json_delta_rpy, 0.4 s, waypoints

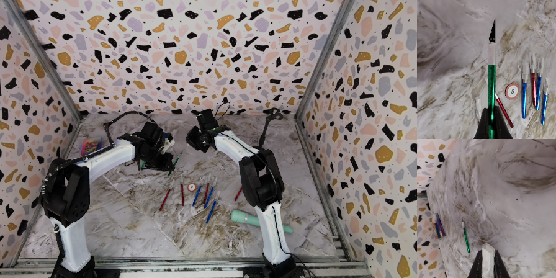R 496 -16 107, 44 52 -73, -27 -70 -66, 11. L 381 58 85, 17 -46 -87, -35 -85 38, 7. Camera -136 -75 877, 64 -2 -76, -2 -100 1

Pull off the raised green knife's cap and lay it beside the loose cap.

{"right": {"position": {"x": -15.2, "y": -61.1, "z": -34.2}, "rotation": {"roll": -17.7, "pitch": 9.7, "yaw": -3.4}, "grip": 0.00}, "left": {"position": {"x": 46.9, "y": 14.5, "z": -22.4}, "rotation": {"roll": 14.0, "pitch": -3.6, "yaw": 9.9}, "grip": 0.00}}
